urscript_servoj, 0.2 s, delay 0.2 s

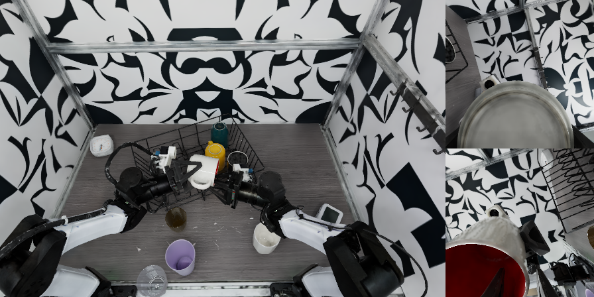R joints 29 78 29 46 -42 103, 271 -29 238, 33 94 -3, -25 6 -97, 37. L joints -32 83 35 55 37 -81, 292 9 270, 36 -93 8, -24 -1 97, 86. Camera -121 -56 889, 63 -1 -78, -1 -100 0
servoj([0.5047, 1.3596, 0.5134, 0.8012, -0.7276, 1.7958]) # right
rq_move(157) # right
servoj([-0.5509, 1.4415, 0.6102, 0.9574, 0.6539, -1.4128]) # left
rq_move(26) # left

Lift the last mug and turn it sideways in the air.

servoj([0.3426, 1.2218, 0.4098, 0.7235, -0.8835, 1.7702]) # right
rq_move(154) # right
servoj([-0.5256, 1.4030, 0.5753, 0.9633, 0.7005, -1.4088]) # left
rq_move(134) # left
